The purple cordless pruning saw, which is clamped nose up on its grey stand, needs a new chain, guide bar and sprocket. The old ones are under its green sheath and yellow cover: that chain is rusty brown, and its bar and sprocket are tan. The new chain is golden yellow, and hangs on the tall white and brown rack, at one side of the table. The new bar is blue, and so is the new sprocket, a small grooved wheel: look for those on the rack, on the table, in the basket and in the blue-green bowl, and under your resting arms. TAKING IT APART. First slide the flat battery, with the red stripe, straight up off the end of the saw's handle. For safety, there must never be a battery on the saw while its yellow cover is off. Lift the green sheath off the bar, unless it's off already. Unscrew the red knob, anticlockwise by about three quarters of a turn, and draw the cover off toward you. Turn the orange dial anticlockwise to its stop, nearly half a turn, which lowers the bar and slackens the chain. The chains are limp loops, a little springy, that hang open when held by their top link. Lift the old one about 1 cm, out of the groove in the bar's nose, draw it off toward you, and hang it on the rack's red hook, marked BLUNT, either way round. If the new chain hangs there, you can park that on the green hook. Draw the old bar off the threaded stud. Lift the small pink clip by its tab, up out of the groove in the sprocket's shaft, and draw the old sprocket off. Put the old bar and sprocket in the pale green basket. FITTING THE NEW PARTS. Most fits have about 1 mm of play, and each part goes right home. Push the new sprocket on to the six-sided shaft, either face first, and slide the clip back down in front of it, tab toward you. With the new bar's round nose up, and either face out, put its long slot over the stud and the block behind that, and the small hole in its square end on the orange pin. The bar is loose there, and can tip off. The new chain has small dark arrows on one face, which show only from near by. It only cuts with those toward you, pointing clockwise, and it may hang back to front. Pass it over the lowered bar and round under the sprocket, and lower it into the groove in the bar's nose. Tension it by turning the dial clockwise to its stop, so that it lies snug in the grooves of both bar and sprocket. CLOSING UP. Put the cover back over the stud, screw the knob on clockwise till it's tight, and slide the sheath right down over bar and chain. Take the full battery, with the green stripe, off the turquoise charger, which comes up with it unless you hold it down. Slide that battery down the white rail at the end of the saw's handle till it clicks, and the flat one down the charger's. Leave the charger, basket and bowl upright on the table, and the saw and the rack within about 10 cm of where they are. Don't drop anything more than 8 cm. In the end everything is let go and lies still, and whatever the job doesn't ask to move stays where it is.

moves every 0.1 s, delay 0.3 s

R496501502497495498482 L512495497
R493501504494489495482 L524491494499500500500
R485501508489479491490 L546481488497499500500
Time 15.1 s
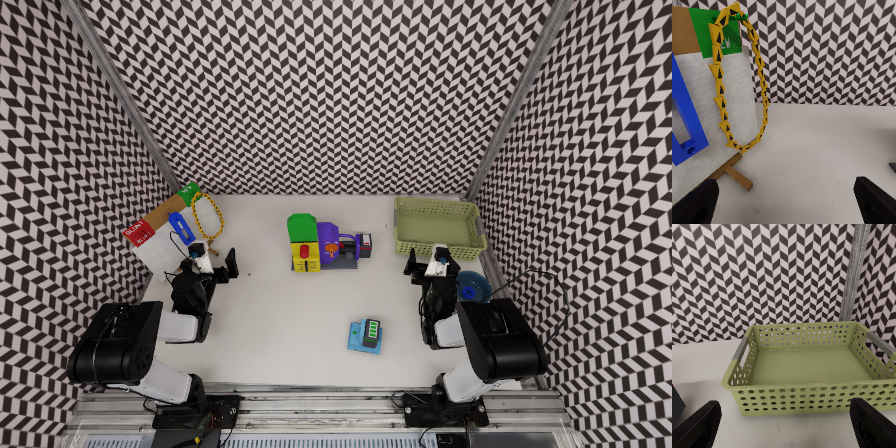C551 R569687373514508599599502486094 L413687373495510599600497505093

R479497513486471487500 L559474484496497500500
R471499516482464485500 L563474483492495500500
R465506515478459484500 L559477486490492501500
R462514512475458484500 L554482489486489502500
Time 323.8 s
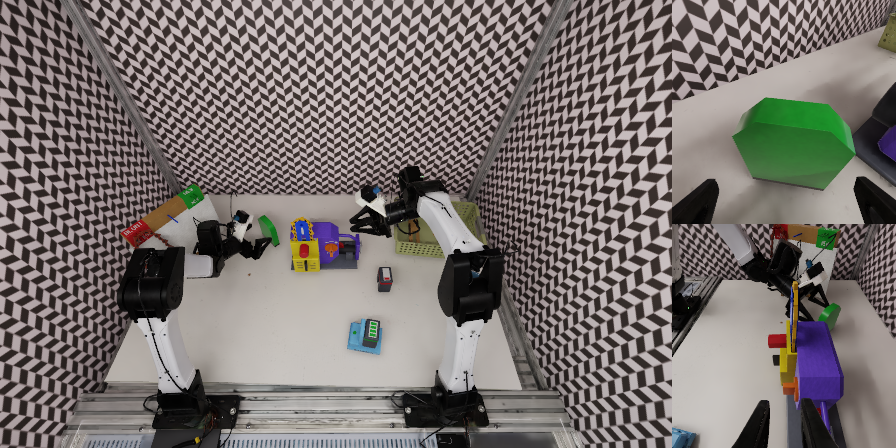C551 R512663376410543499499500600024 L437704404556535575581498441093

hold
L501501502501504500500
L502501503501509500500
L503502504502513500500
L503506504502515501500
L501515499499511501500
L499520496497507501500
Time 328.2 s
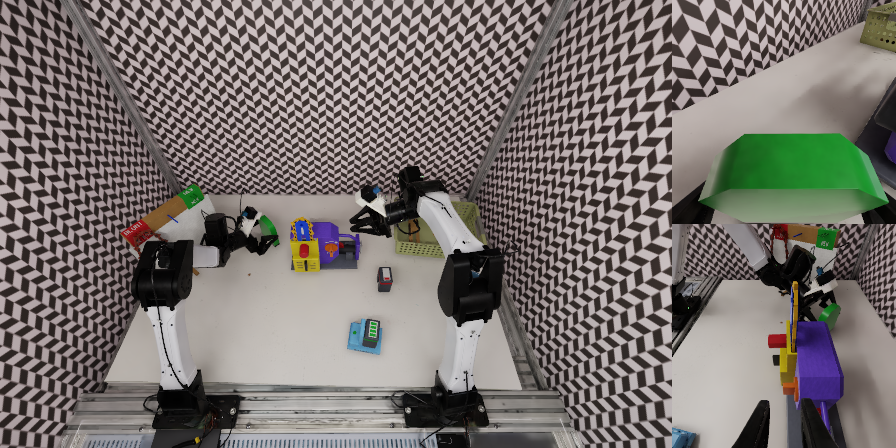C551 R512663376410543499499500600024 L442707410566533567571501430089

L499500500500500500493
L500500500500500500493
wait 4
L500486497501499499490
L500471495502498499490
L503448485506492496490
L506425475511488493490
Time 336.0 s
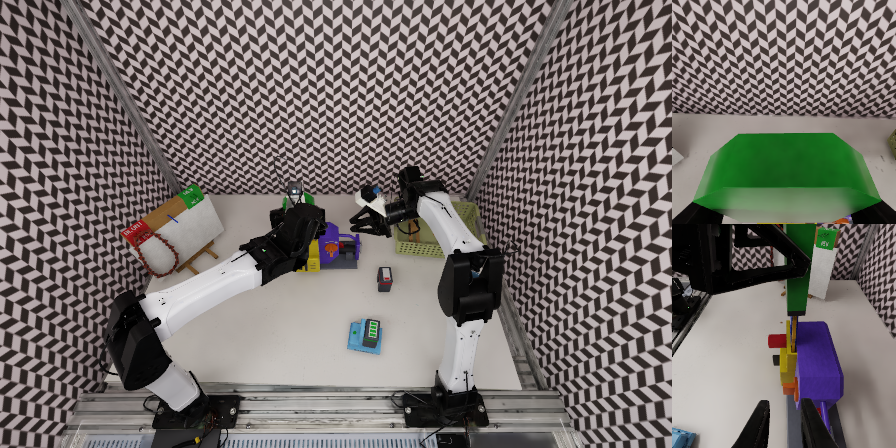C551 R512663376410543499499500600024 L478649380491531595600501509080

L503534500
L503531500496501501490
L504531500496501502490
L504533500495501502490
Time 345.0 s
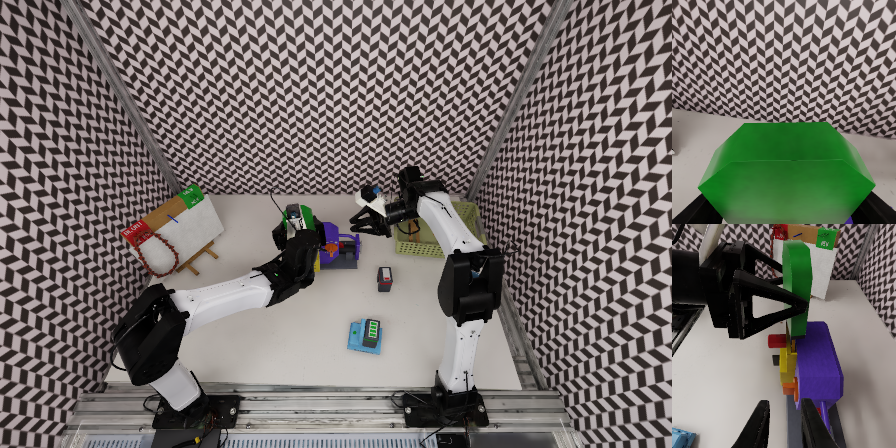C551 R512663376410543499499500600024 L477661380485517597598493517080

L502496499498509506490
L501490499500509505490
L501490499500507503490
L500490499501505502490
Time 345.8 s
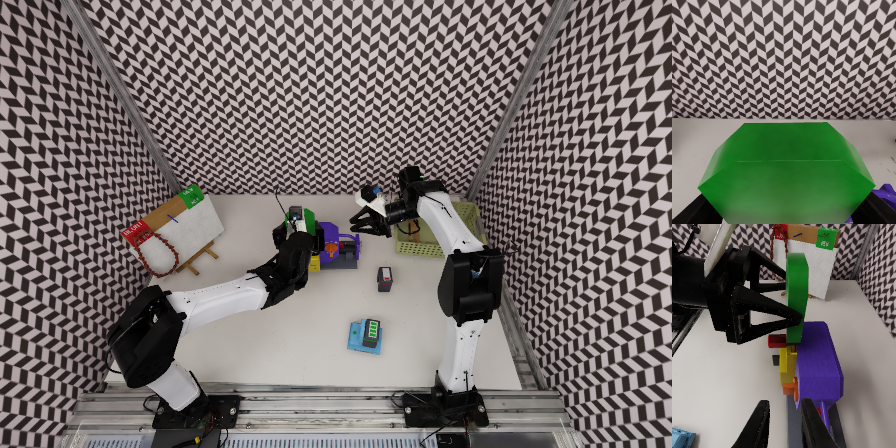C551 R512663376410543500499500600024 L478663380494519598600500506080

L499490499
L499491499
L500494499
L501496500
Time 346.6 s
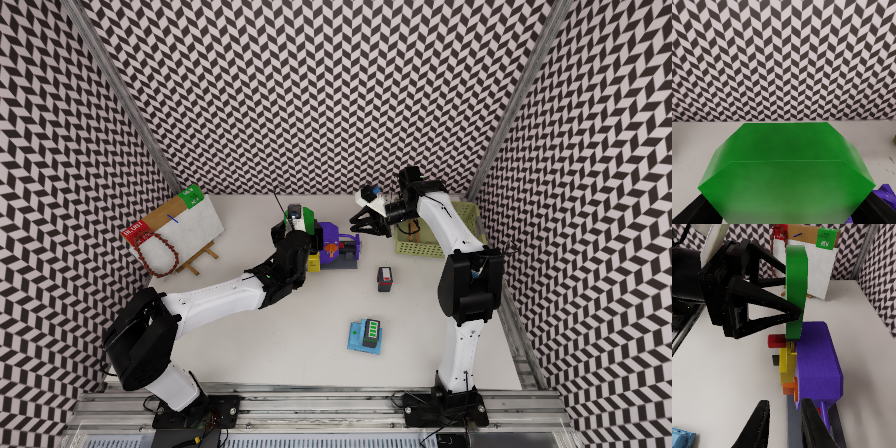C551 R512663376410543500499500600024 L477662380496519598600501504080

L501507501
L501510501
L501513501501500500490
L501516501
L502518501
L502521501
L502521501
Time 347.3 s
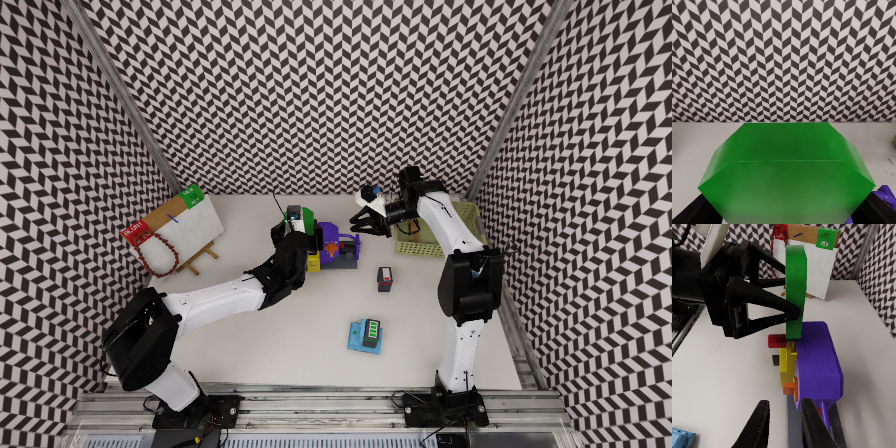C551 R512663376410543500499500600024 L477662380496517598600500504080

L503524502
L503527502498500503490
L503527502498500503490
L503527502497500503490
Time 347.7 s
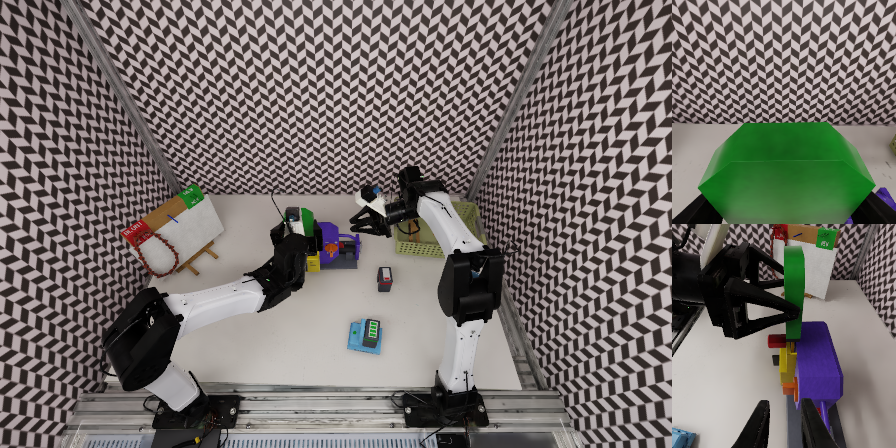C551 R512663376410543500499500600024 L477662380497515599600498504080

L503527502496500504490
L503527502496499504490
L503527502496500505490
L503527502496500505490
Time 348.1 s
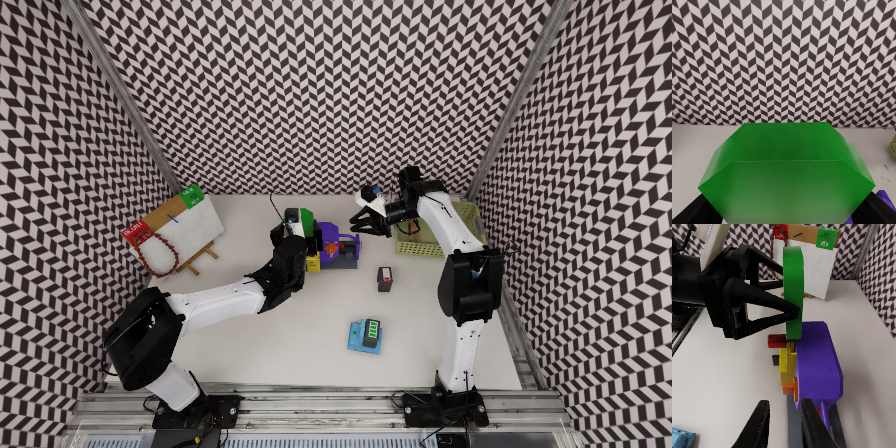C551 R512663376410543500499500600024 L477662380497514599600496503080

L502524501496500505490
L502513501498500502490
L501502501
L501502501
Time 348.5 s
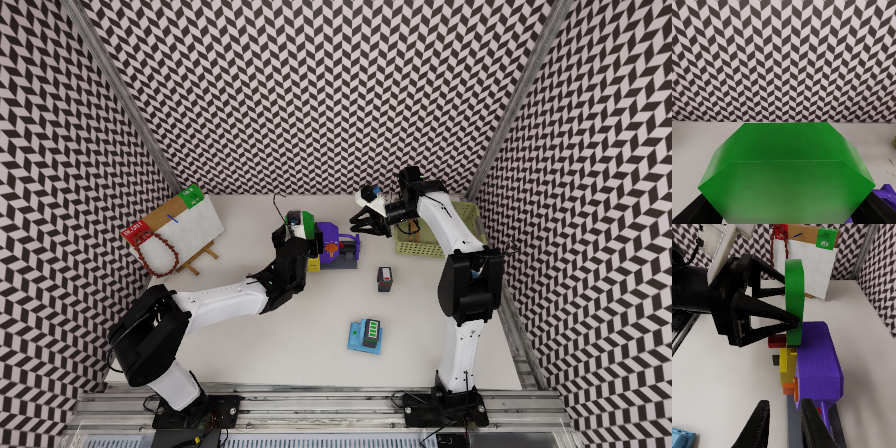C551 R512663376410543500499500600024 L477667380496516599600499504080

hold
hold
hold
hold
hold
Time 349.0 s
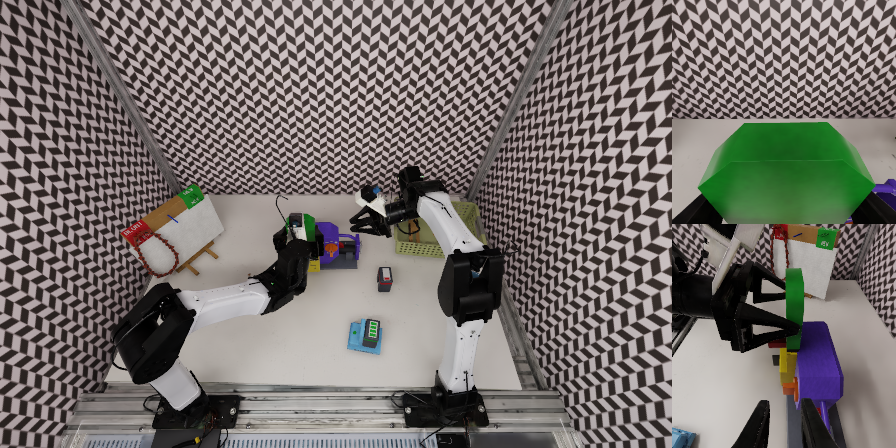C551 R512663376410543500499500600024 L477668380496516599600500504080

R503505490500501497540 L500501500
R507510480499502494540 L499500501
R514519462499503489533
R519519451502505484513
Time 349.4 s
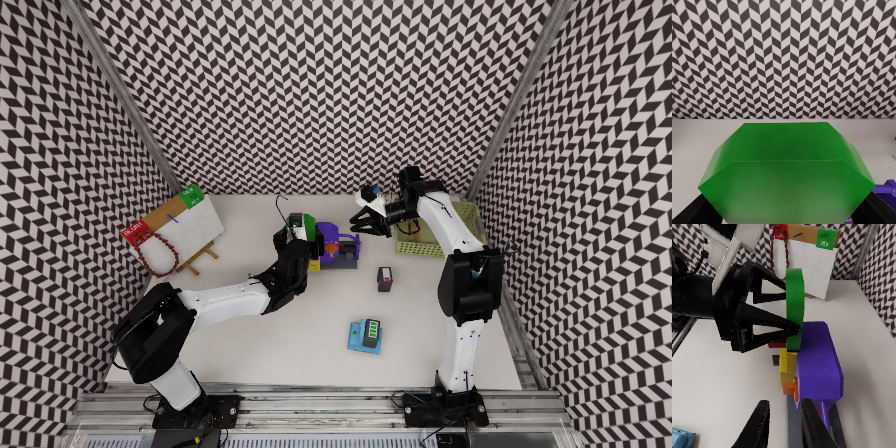C551 R512663376410543499499500600033 L477668380496516599600500504080

R522521444503505482507 L499500500499499501515
R523524445504506480500 L499500500499499501515
R524528448503506479500 L499499501499499501512
R524533448502506479500 L499493501
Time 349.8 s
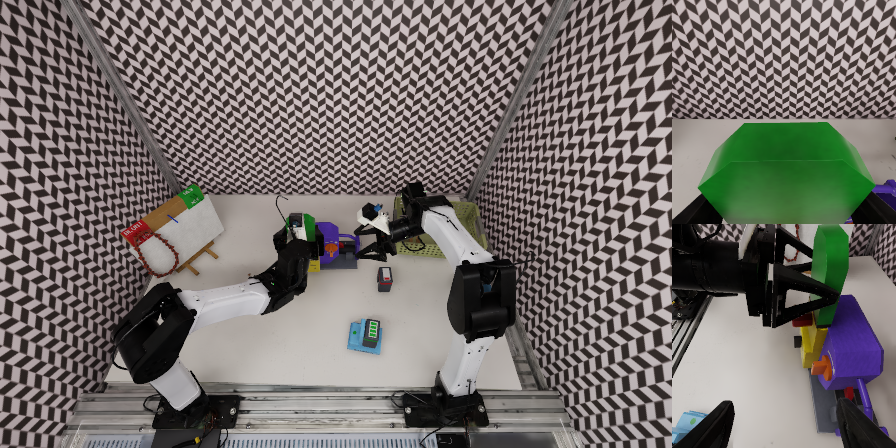C551 R517671363414552499502505600075 L478668380496516599600500504081

R523534447502506479500 L500488496503499497500
R523534446501506478500 L500487492503499497500
R524533446501507478500 L499487486503499497500
R525533447501507478500 L497486483503499497500
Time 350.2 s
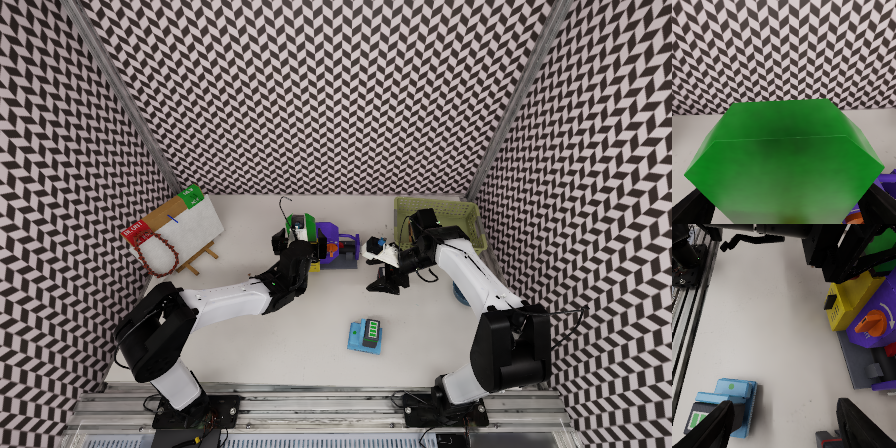C551 R524679343425566504508504600075 L478671380496520598600503503093

R520536456500507481500 L494485474502498497500
R513537466499506483500 L493485467502498497500
R508528483499506488500 L502497459494507495500
R506516497500505492500 L509511455485515493500
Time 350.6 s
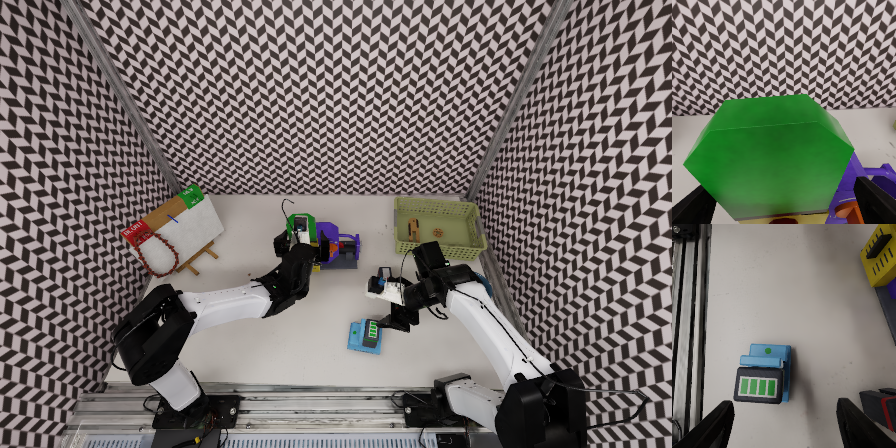C551 R530688324439579507512500599075 L479670377498519598600503502093

R505505506502505496500 L517525455477523491460
R503502506503503498500 L524535454472528490460
R502502504502502498500 L528544451469532490460
R502501504 L531547448467534490460
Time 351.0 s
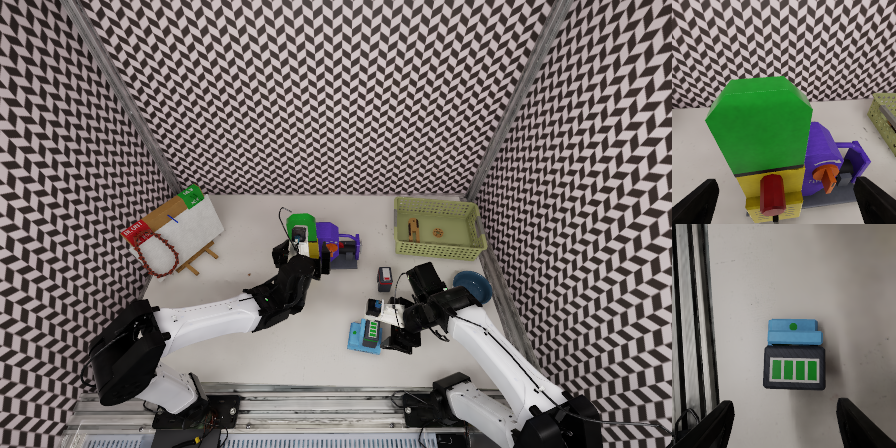C551 R533695316448585507515501599075 L482668365508525597600498492085

R501501502 L533545446466535490460
L533540446467535488474
L533537445467535488492
L531537446467535488500
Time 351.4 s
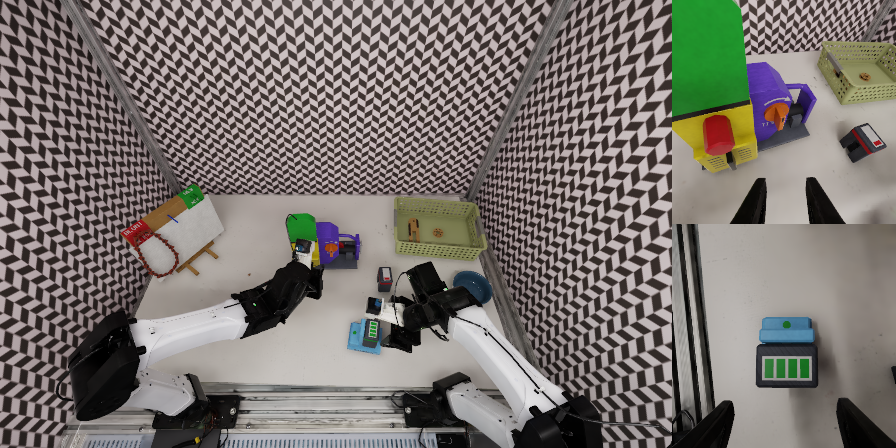C551 R533695317450586509517500599075 L489677355534545583594486469026

L532538446467536488500
L532538445466536488500
L528529450470532488500
L526517457476528487500
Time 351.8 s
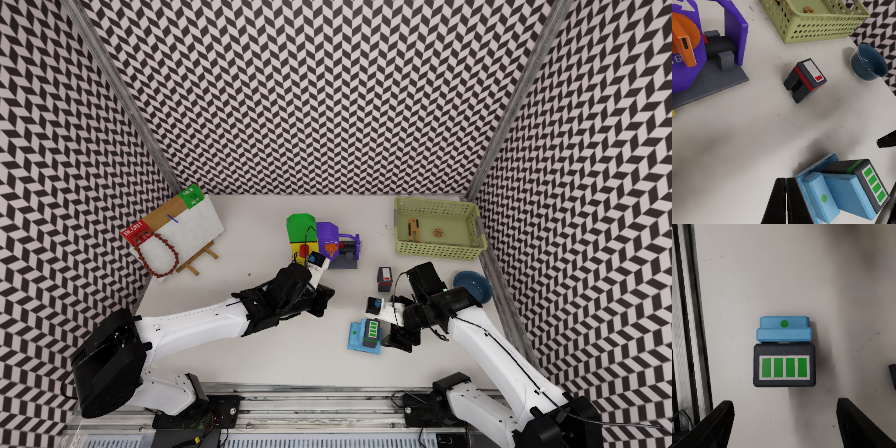C551 R533696318450586510518499598075 L500690340564563544575460447000

L522502470483522487500
L520493480489517487500
L514488490495511489500
L509488496499507491500
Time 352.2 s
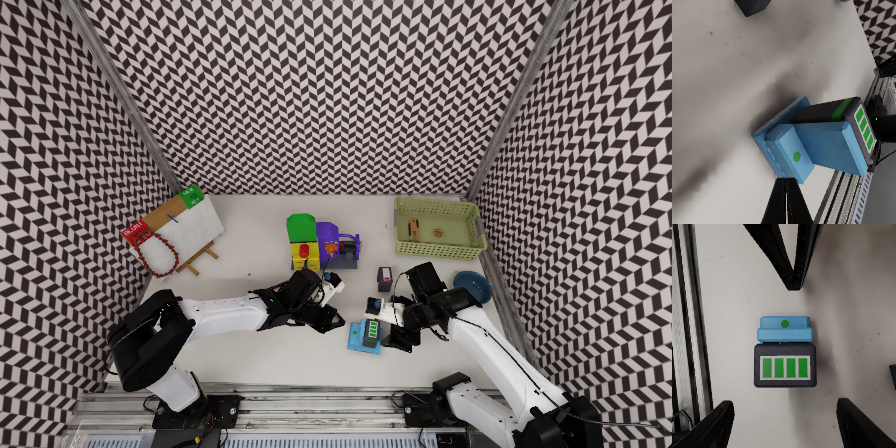C551 R533696318450586510518499598075 L506704327574567505559440445000

L505490500501504493500
L505491503502502494500
L504492504502502495500
L503493504502501496500
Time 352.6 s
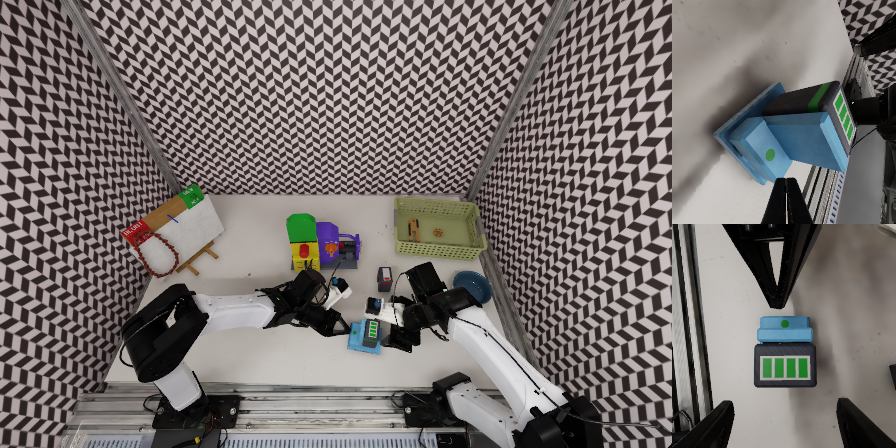C551 R533696318450586510518499598075 L510704322578561488547430446000

L502495504502501497500
L502496503
L501497502
hold
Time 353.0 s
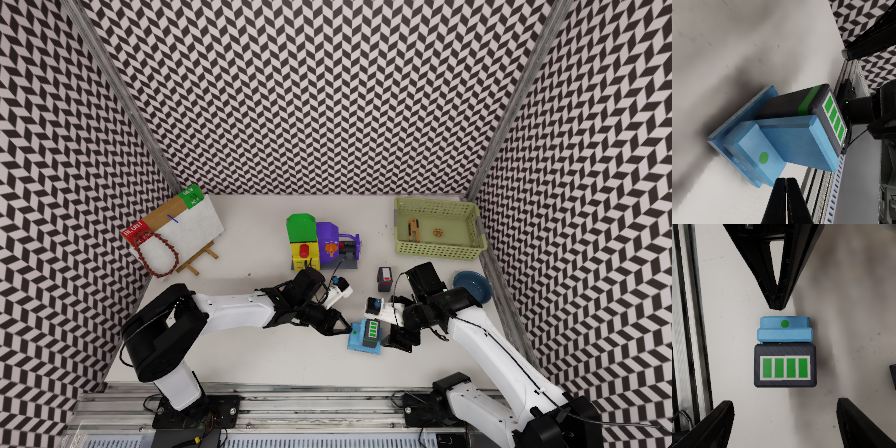C551 R533696318450586510518499598075 L510703322580559487544429445000

hold
hold
hold
R495506501 L505505500
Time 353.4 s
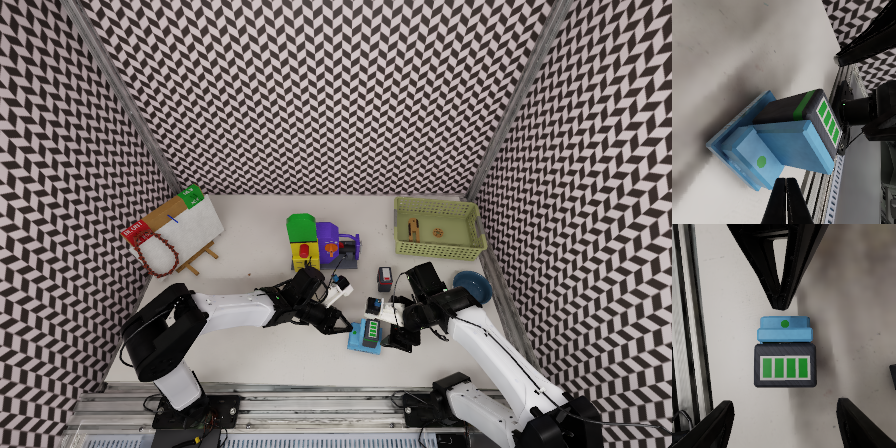C551 R533696318450586510518499598075 L511702323581558488543429444000

R490512502500501499500 L510510499499501500500
R489515504 L514514499
R491513507500503499500 L515515499499502500500
R496508510501504499500 L512509497
R497506509502504499500 L509505496
R497507508502503499500 L506505496
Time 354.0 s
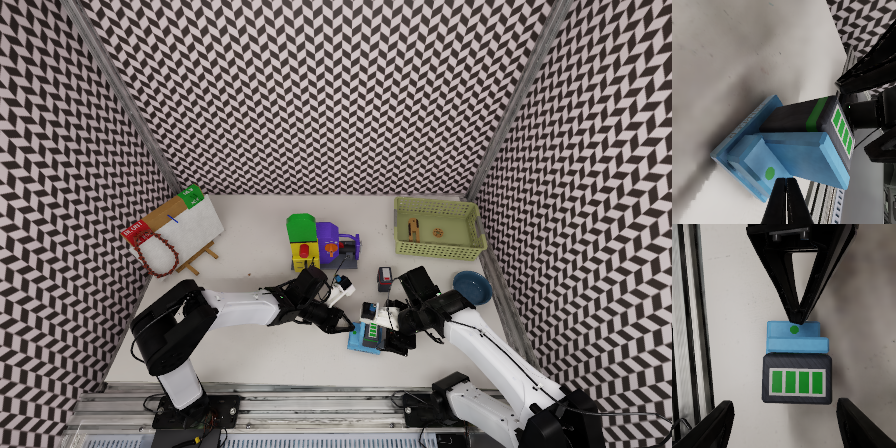C551 R530699316450587507515500599075 L513705324580558487543429444000

R496509507 L505507496
R496509507 L503510494
R496508507 L502507494
R496508507 L502505493
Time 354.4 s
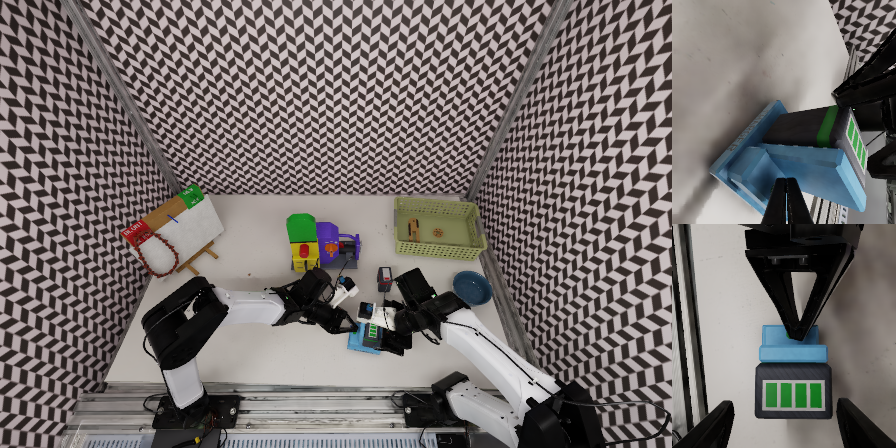C551 R529701317451587509517500599075 L515707325581558487542429444000

R496508507 L501504493
R496509507 L500505492
R497507507 L500505492
R499504506 L500505492
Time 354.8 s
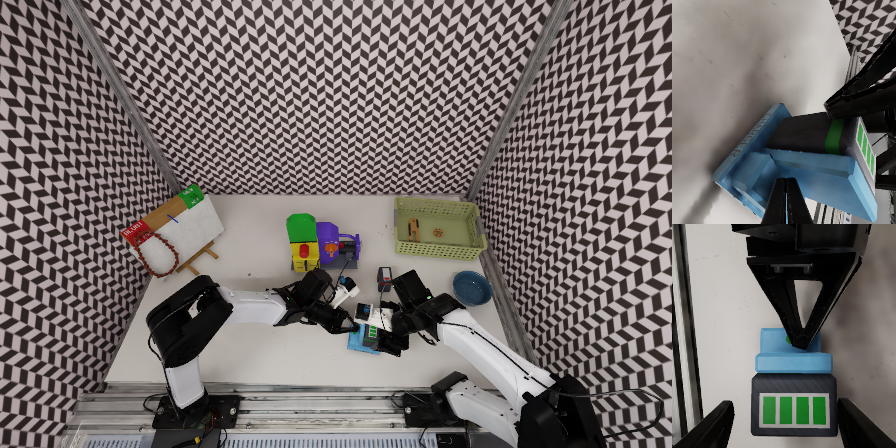C551 R528703317451587509517500598075 L516709325581557487541429443000

R500502506 L499505493
R500502505 L498505495
R500502505 L498504496
R501502504 L498503497
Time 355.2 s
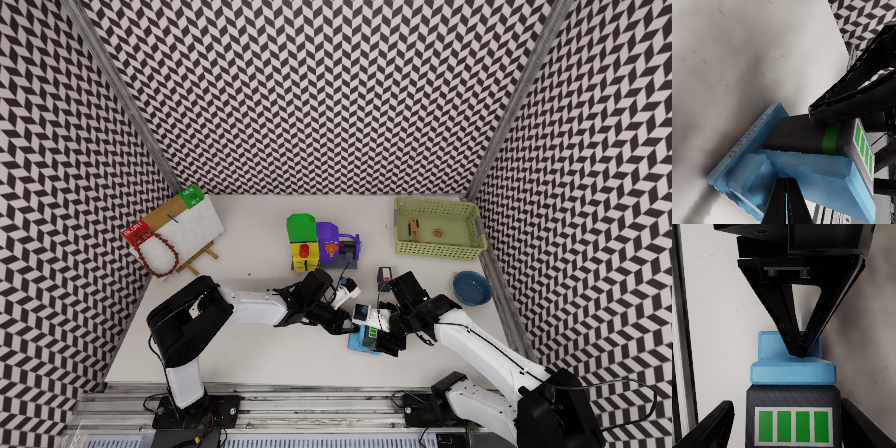C551 R527705318451587509518500598075 L516709324581557487541429443000

R501502503 L498503498
R500501502 L498503498
L498503498
L498503498
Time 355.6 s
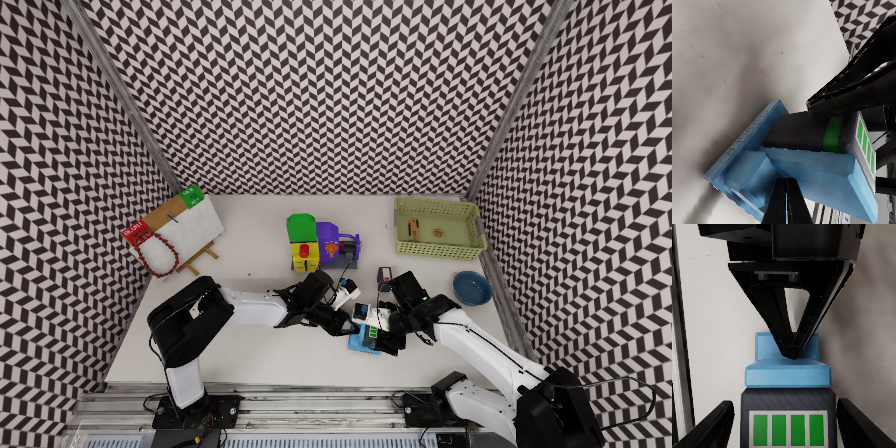C551 R527705318451587510518499598075 L516709324581557486541428443000

L498503498
L498503498
L498503498
L498502498
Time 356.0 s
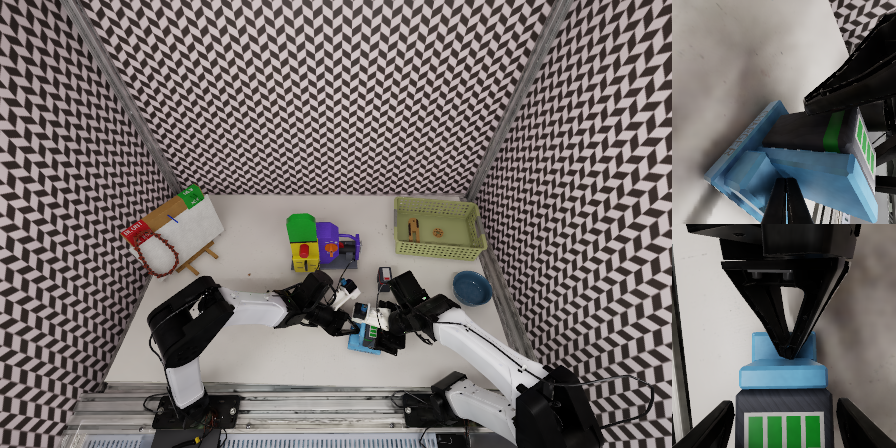C551 R527705319452587511519499598075 L516709324581557487541428443000

R500500500500500500468 L498502498
R500500500500500500468 L498502498
R500500500500500500482 L498502499
R500500500499500500490 L498502499
R500500500499500500490 L498502499
R500499500500500501490 L499502499
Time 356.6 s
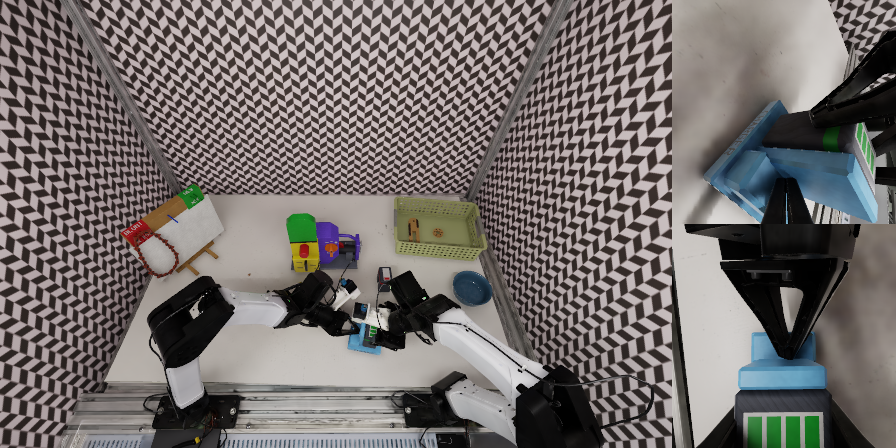C551 R527705319452587511519499598054 L516709324581557486541428443000

L499502499
L499502499
L499502499
L499502499
L499502499
L499502499
L499502499
L499502499
R500496499 L499502499
R500492499 L499502499
R500489500 L499502499
R500485500 L499502499
R500475502 L498502500
R499467503 L498502502
R498457506503499502490 L498502505
R497452507504500502490 L498502506
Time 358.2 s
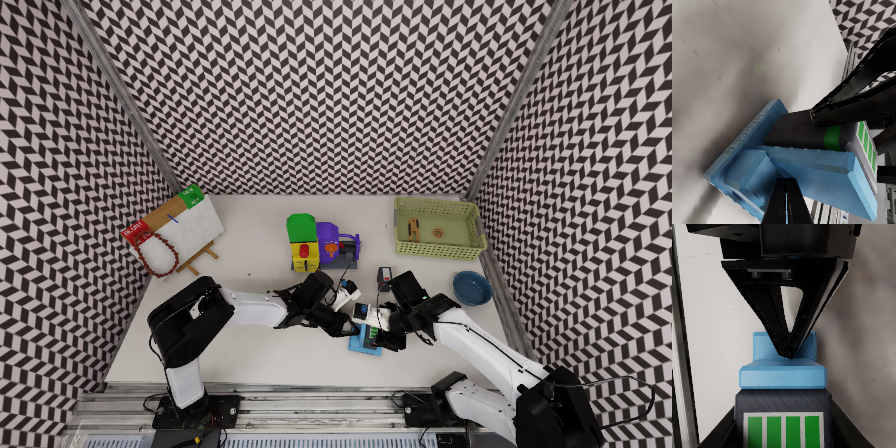C551 R527705318452588509519501598054 L516709322581557485540428444000

R496451507504500503490 L498502506
R496453506504500503490 L498502506
R497465505504500502490 L498502506
R497477504504500502490 L498502506
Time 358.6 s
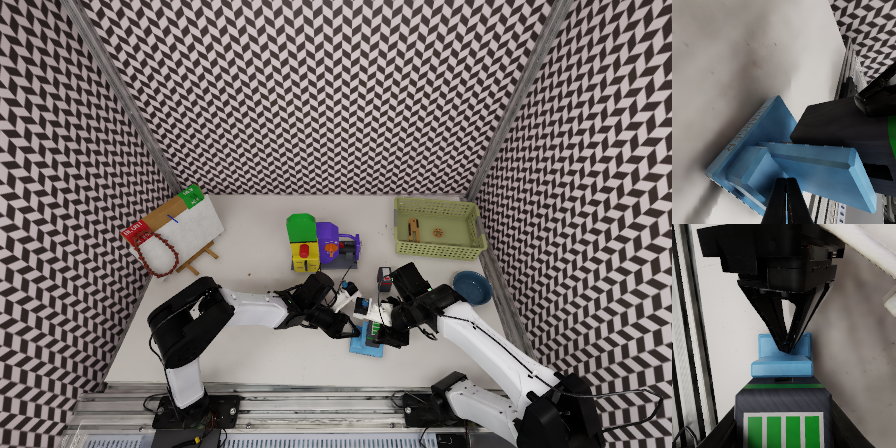C551 R528696317454588507519503598054 L516709322581556483539427444000

R498486503503500502490 L499501506
R498489503503500502490 L499501506
R498489503503500502490 L499501506
R497489503503499502490 L499501505
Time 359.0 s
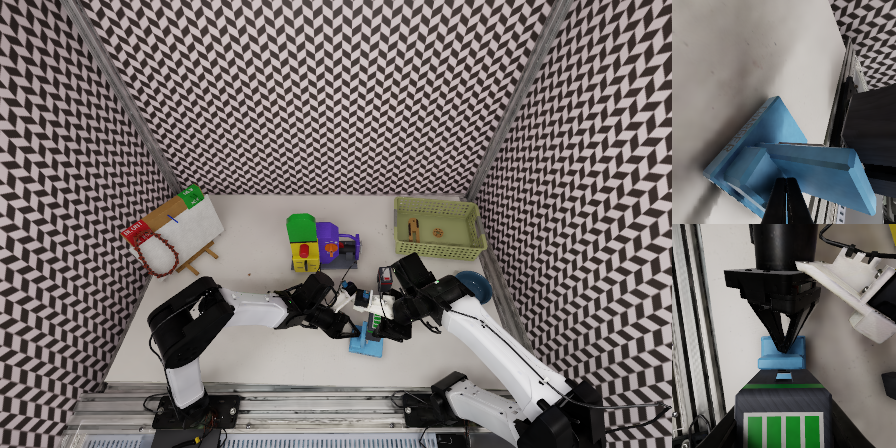C551 R527689318453588508519501598054 L516709321581556483539427444000

R498490503503500502490 L499501504
R498493503 L500501503
R499497501 L500501503
L500501503
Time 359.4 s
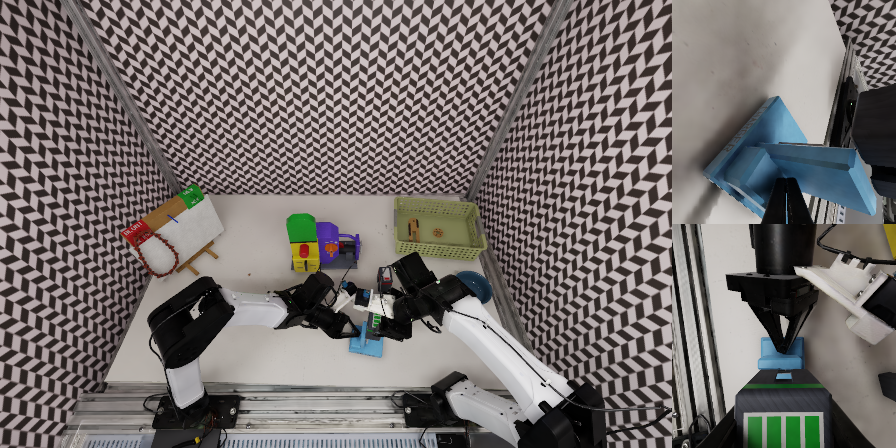C551 R527688318453588509519501598054 L516709321581556483539427444000

L500501503
L500501503
R503497510499498500490 L495492504
R505494520499495500490 L490483505
R507493533499493500490 L485476506
R507495538498491500490 L483470507
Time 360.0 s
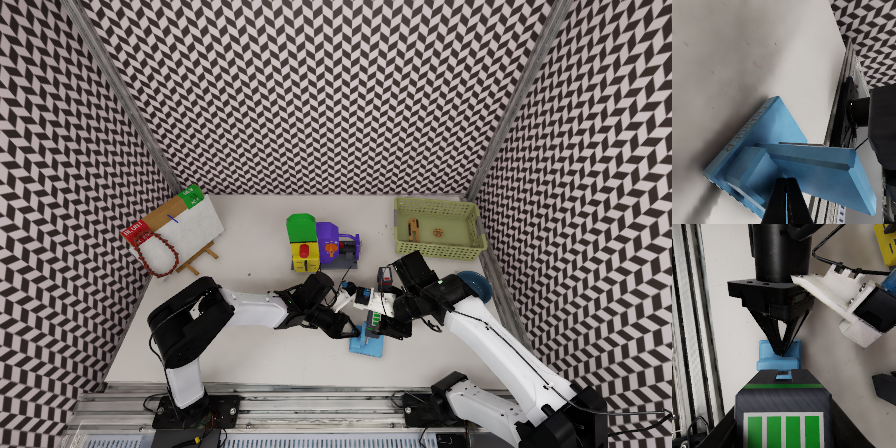C551 R527686319451587510519499598054 L516709321581556483539427444000

R507496536498489501490 L487464506502501496500
R507497535498489501490 L481465504503504493500
R506498533498489501490 L473469502504507492500
R506499532497490500490 L465473500503509491500
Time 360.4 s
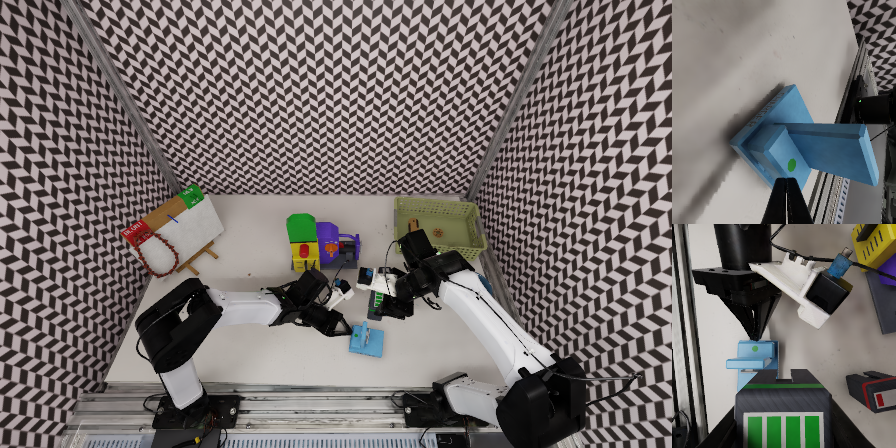C551 R529682331451587508517500599054 L510708323577562485547429447000

R504502519497492500490 L476475497503509491500
R504503520497493500490 L482476495503510490520
R505503523496494500490 L485476495504510489520
R505503534496495501490 L483476495504510489515
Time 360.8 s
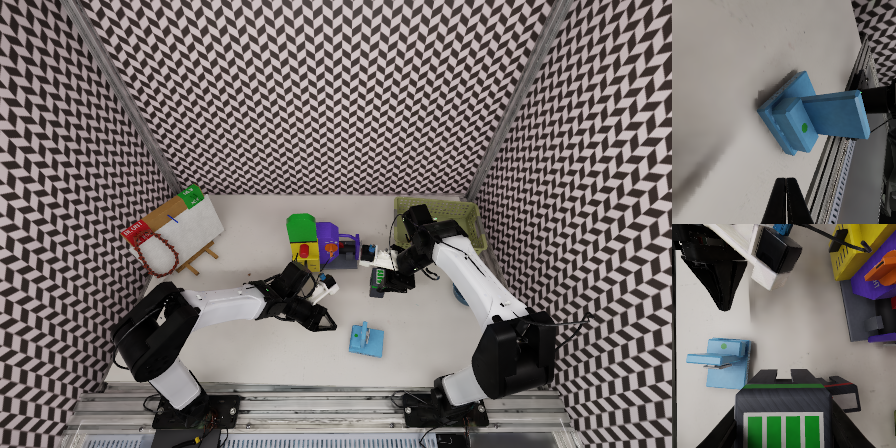C551 R531680345450586506509499600054 L499705325575564485549430448000

R506506538496495501490 L485476498504508489500
R506508535496495500490 L490475498504508489500
R505508532495495500490 L493476497504507489500
R504509532495496500490 L499477498504506489500
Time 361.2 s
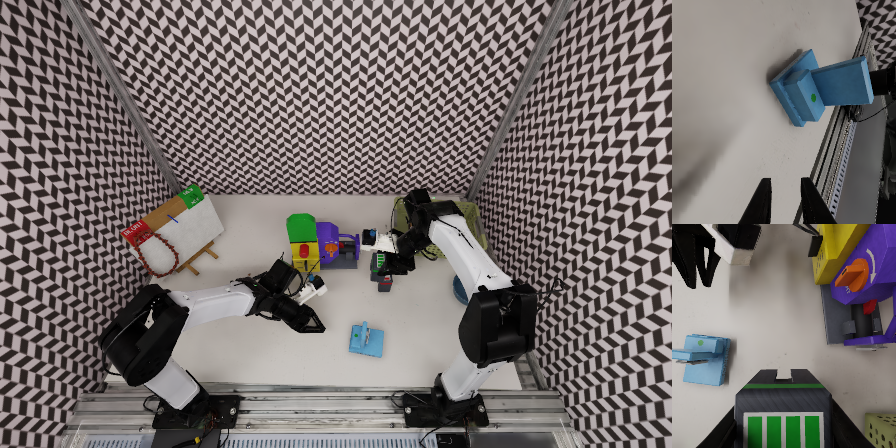C551 R532678357449586505505498600054 L490705324575564481547430446019

R504510533495496500490 L504477499504505489500
R504513532495496500490 L508477501504505489500
R503516530494497500490 L509477502504504489500
R501518525494498500490 L510477503504503489500
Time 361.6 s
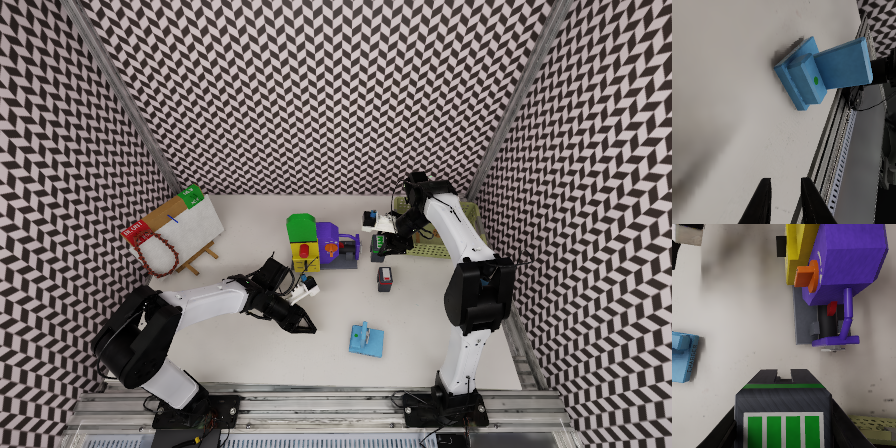C551 R533678372449586505502496600054 L486705323574564479545430445020

R501519519494498500490 L510476504504503489500
R501518513493498500490 L509478505504502490500
R501516509493499500490 L508482505504502492500
R500518504493499500490 L507488505504501494500
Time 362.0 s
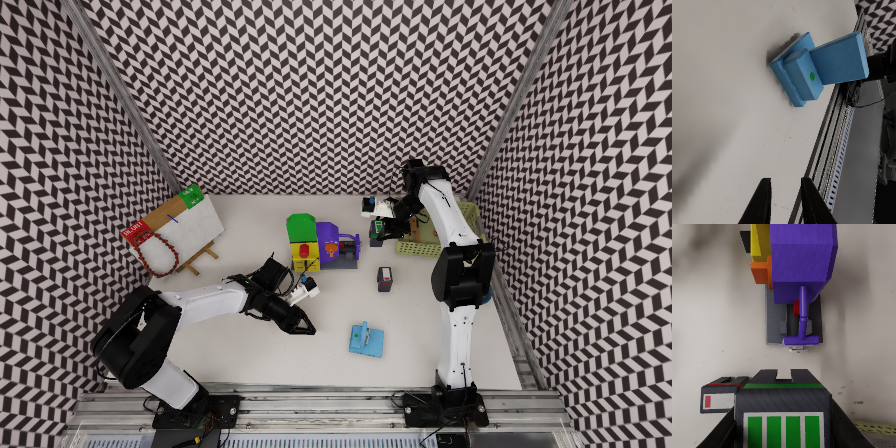C551 R533680386449586505500494600054 L486704322575563477543429444020

R498520499493499500490 L505493505503501497500
R498521497493499500490 L503497503
R496521499494499500490 L501499502
R496521500495500500490
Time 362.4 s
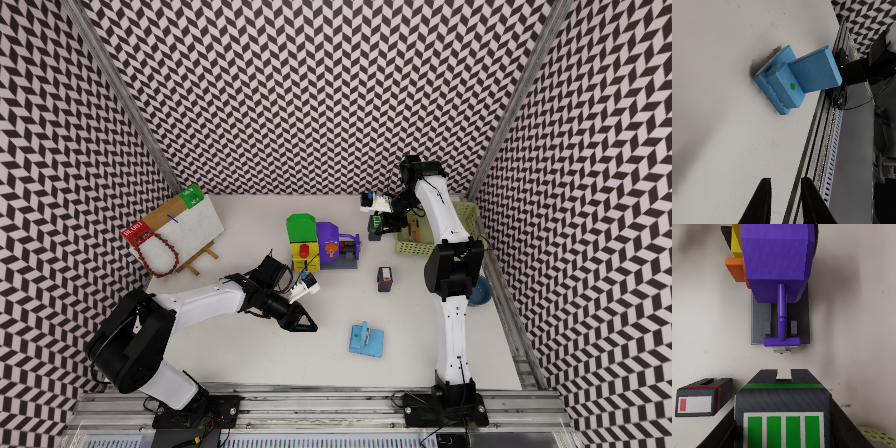C551 R533682391449586505499493600054 L487700323579558478537428442020

R496521502495500500490 L499502499
R496521501495500500490 L499502499
R496521499494500500490 L499502499
R496518499495500500490 L499502499
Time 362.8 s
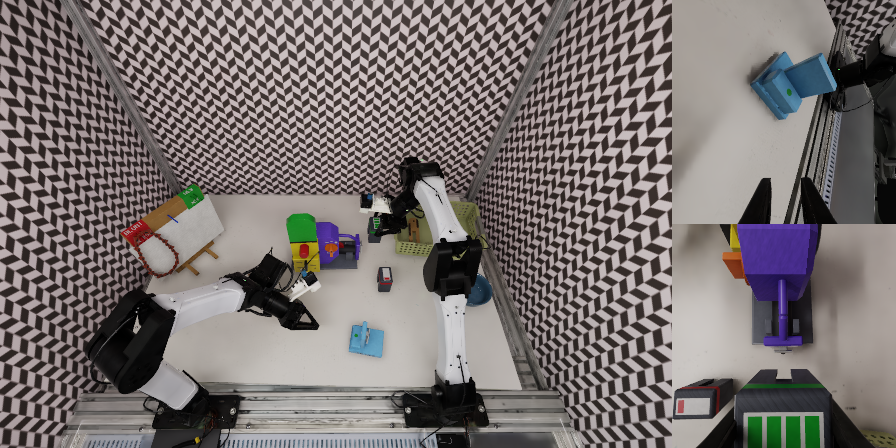C551 R533683391449586504499495600054 L488699324579557478535428440020

R496516497495500500490 L499502499
R496516497494500500490 L499502499
R496516496494500500490 L499502500
R496516495494500500490 L499502500
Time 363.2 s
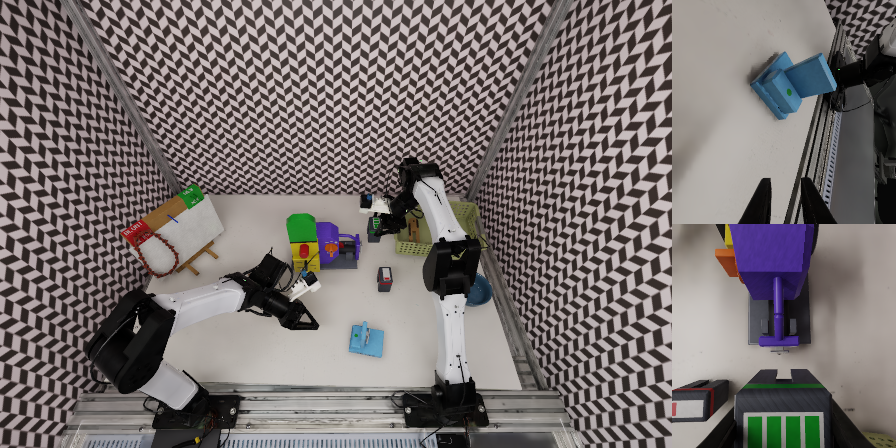C551 R533685392449586504499494600054 L488699324579557478535428440020

R497513496495500500490 L499502500
R497510495496499500490 L499502499
R498506497
R499504498
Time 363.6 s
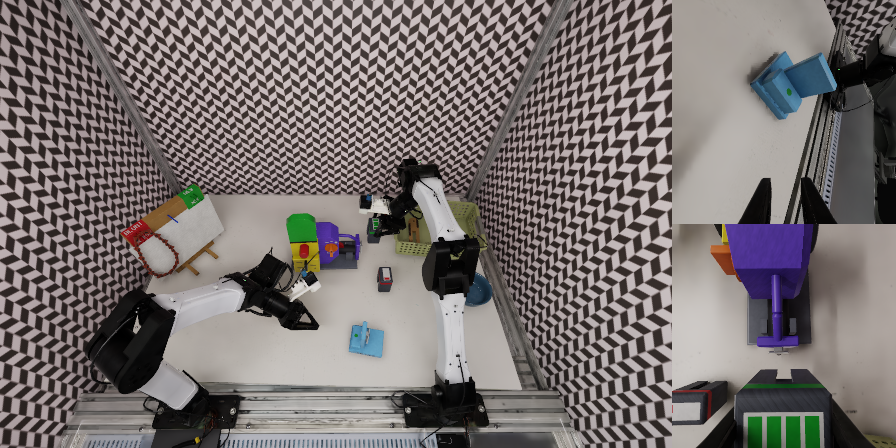C551 R532687393449586503499496600054 L488699324579557478535428440020

hold
hold
hold
hold
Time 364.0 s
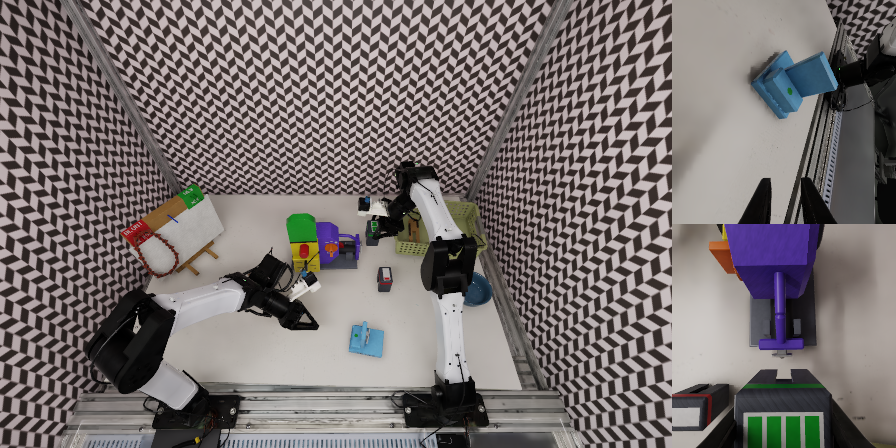C551 R532689392449586501499498600054 L488699323579557478536428440020

R498500499
R495501499
R492502499
R493500501
R493499502501501501490
R494498503
R494499502
